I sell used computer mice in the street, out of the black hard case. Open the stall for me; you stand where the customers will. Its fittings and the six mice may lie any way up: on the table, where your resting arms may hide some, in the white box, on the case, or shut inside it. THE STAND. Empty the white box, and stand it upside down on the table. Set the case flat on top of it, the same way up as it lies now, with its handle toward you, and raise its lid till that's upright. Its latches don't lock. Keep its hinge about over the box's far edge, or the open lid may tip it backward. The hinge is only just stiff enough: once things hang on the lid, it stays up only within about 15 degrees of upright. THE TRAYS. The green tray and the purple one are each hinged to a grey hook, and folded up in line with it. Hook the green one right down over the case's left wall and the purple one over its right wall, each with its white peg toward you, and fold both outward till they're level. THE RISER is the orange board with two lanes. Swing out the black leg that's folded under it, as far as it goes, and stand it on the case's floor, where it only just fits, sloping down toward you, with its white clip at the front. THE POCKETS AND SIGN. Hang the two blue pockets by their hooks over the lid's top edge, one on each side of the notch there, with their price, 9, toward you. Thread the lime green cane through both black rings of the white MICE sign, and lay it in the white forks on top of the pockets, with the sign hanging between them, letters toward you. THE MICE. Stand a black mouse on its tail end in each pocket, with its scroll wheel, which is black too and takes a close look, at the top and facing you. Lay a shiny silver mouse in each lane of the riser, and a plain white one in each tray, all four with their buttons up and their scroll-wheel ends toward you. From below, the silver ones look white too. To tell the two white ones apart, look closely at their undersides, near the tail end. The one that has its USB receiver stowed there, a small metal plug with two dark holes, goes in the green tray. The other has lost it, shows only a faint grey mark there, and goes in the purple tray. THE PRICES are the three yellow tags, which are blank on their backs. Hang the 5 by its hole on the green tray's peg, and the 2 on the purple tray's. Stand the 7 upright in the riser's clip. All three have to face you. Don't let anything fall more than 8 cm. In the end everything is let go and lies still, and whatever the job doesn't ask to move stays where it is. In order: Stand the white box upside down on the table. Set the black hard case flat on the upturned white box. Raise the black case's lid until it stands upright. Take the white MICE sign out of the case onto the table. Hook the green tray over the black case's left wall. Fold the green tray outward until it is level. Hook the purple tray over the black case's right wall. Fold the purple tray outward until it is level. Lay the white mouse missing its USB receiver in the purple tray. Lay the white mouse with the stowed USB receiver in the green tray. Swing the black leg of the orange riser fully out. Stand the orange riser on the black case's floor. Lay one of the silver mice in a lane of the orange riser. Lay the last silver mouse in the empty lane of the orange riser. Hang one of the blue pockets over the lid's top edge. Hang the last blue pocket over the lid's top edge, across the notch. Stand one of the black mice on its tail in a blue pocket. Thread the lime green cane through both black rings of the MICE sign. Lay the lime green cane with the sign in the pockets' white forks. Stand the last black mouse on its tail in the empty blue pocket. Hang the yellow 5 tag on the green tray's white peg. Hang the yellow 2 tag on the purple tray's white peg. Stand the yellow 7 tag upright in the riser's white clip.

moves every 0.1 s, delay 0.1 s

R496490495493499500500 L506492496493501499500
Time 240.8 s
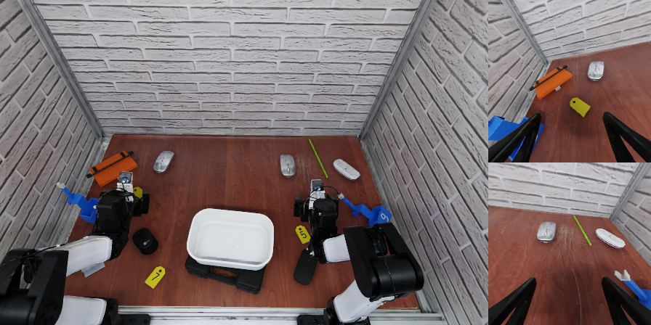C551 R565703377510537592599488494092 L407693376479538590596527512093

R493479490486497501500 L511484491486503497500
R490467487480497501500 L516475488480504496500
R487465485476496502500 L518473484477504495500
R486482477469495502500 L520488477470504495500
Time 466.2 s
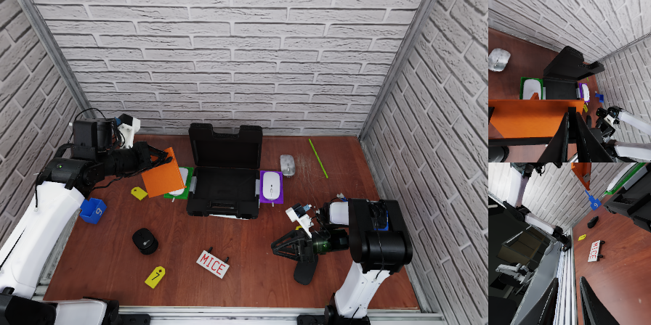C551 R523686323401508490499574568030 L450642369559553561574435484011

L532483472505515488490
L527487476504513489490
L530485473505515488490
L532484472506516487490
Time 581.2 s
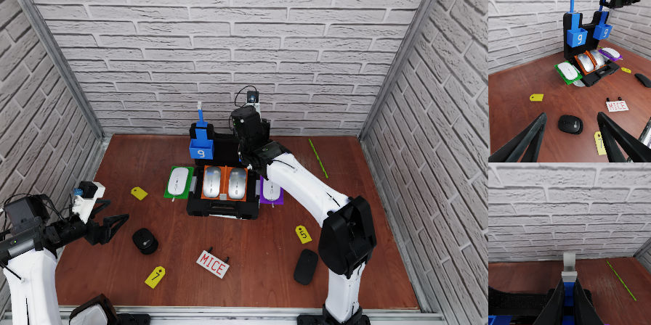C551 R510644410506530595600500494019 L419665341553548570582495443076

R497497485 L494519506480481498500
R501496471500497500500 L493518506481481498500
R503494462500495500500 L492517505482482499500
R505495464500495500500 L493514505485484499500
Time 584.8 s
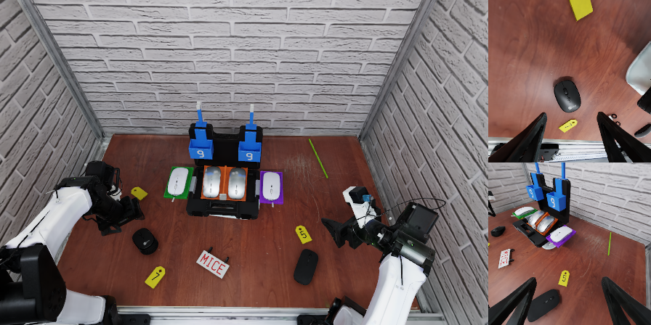C551 R565663340449543575582496558091 L417698347517598513587479545076

R492496498499496508500 L500507497485488501500
R493496499499496508500 L500505496486488501500
R494495500500497506500 L500504495487489502500
R497496500500498504500 L500505496486489501500
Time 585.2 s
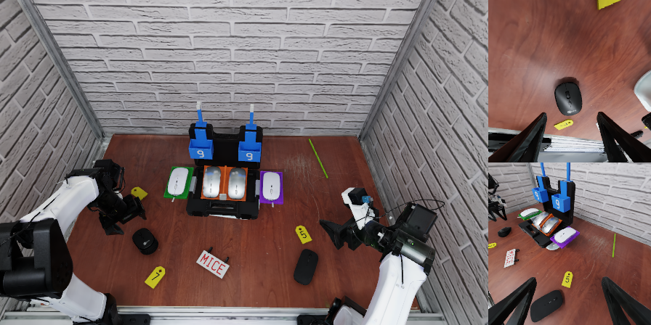C551 R563663340445541573580499560091 L417702348518598501581485557076

R498497500 L500504495489492502500
R499498500 L500503495489492502500
L500502495489492501500
L500504496487492501500
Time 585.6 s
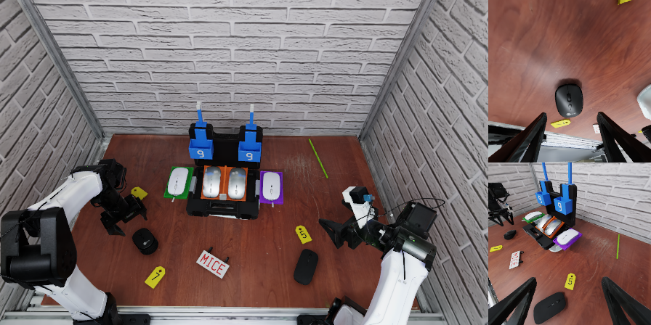C551 R562662340443540572579502562091 L416705348519598493576490564075

L500505495486492501500
L500502493489494501500
L500498493492495501500
L501495492494497502500
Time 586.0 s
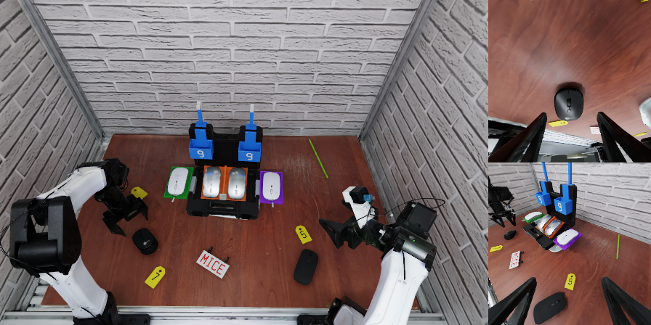C551 R562662340443540572579502562091 L416708349519597487572495569075

L501495493495498501500
L501495494495498501500
L500495494495499501500
L500496495496499501500
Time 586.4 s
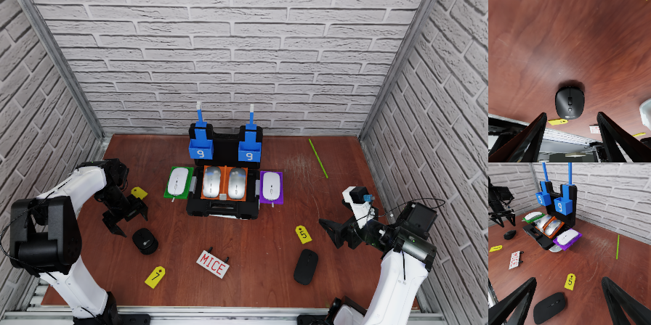C551 R562662340443540572579502562091 L416707348519597485571496570075

L500499495497499501500
L500500496
L500501498
hold
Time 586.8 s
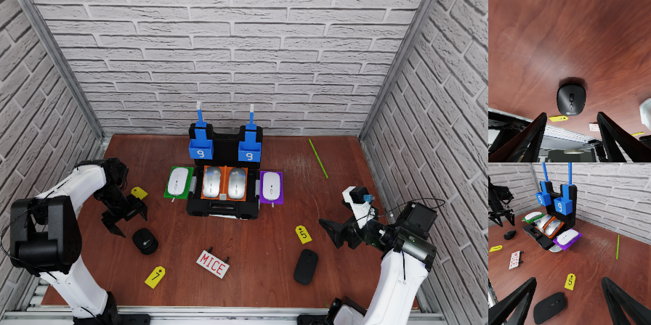C551 R562662340443540572579502562091 L417706347520597483570498572075

hold
hold
L504511498500505501500
L507519497500508501500
L507520497500508500500
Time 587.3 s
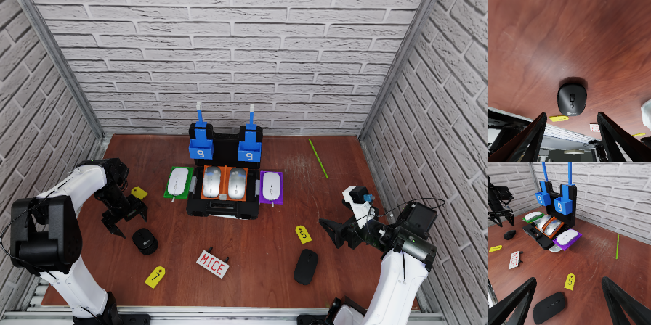C551 R562662340443540572579502562091 L417707346519597482571500571075

L505522498501506500500
L503519501503505500500
L503519501503505500500
L503515502503505499500
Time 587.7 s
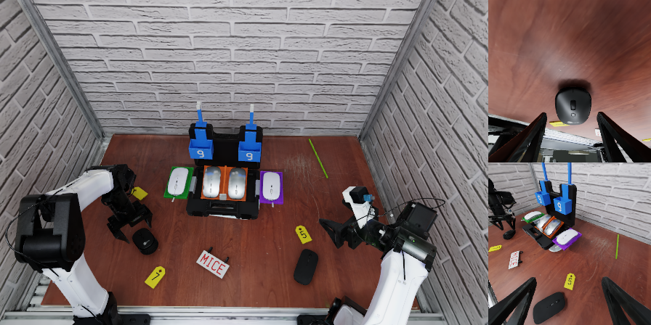C551 R563662340443540572579501562091 L419713344517596479574502568075

L502514503503504499500
L501512502503503499500
L502513501503503499500
L502513500502503500500
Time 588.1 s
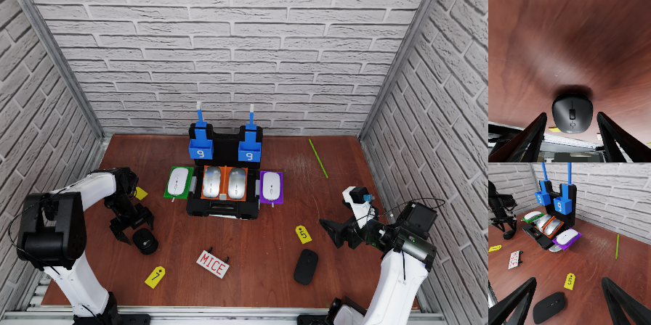C551 R563662340443540572579501562091 L419716344517596479575501567075

L503513500502503500500
L502511501502502499500
L501508501
L500506502
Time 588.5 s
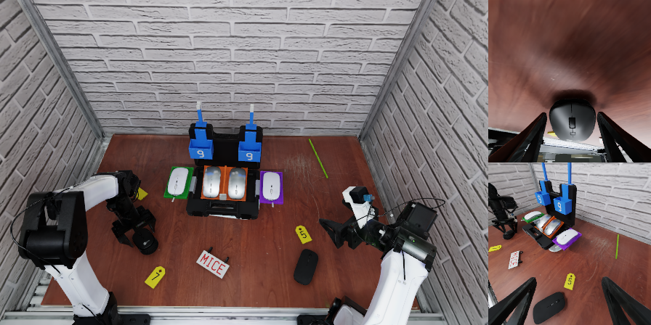C551 R563662340443540572579501561091 L420718344517596479575501566075

L500505502
L500504501
L501504500
L501504500
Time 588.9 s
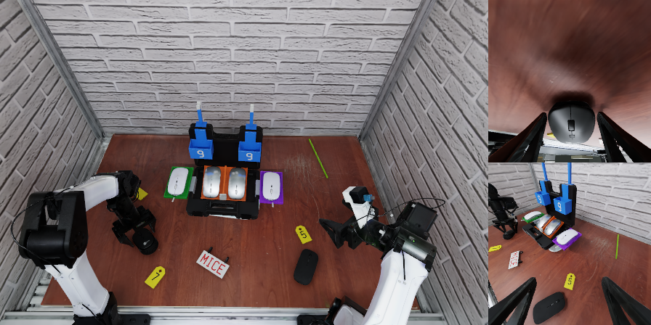C551 R563662340443540572579501561091 L420719344517596480575501566075

L501503500
hold
hold
hold
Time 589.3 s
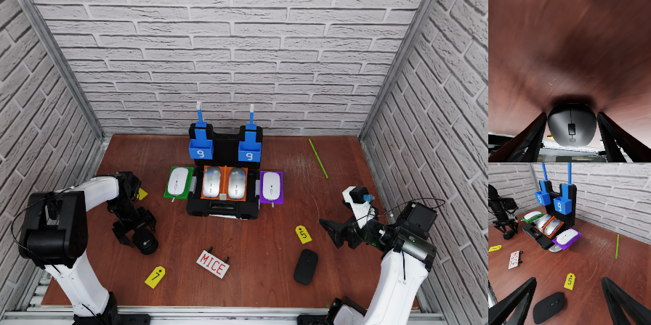C551 R563662340443540572579501561091 L420720344517597480576500565075

hold
hold
L500499500500500500476
L500499500500500500476
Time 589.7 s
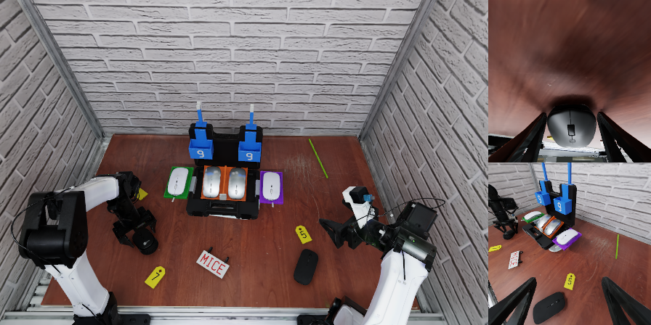C551 R563662340443540572579501561091 L420720344517597481576500565070

L500499500500500500487
L500499500500500500493
L500500500500500500493
L500499500500500500493
L500492500
L500485500
L500470500
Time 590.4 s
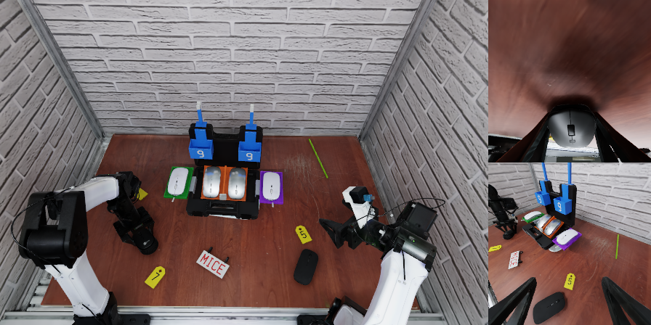C551 R563662340443540572579501561091 L420720344517597480576500565060

L500455501
L500459502
L500471499
L500485494
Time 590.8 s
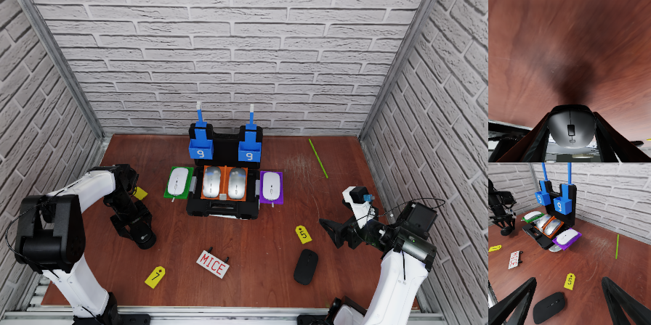C551 R563662340443540572579501561091 L420712346517597482576499565060

L500491494
L500492497
L500492499
L500493500
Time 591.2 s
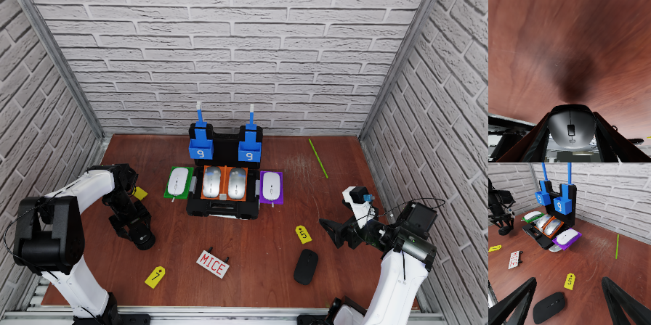C551 R563662340443540572579501561091 L420710344517596479576501565060

L500493502
L500495503
L500497502
hold
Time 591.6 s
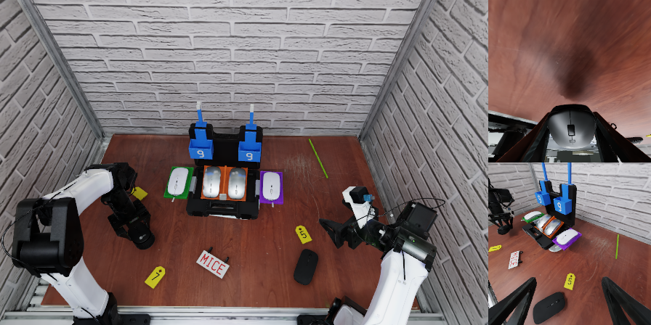C551 R563662340443540572579501561091 L420709344517597480576500565060

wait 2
L507491507507502502490
L514481514514505505490
L520472520521507507490
L521469526524506508490
